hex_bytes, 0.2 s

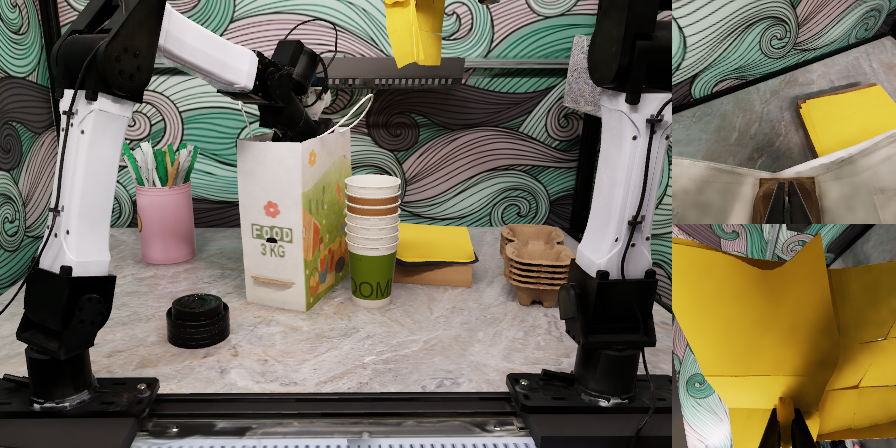R 134 -92 914, -89 24 39, 21 97 -12, 9. L -31 187 1048, 32 59 74, 92 1 -40, 5. Camera 403, 0 28 96, 100 0 0

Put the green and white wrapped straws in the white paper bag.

800800800800800800FFF800800800800800800C37
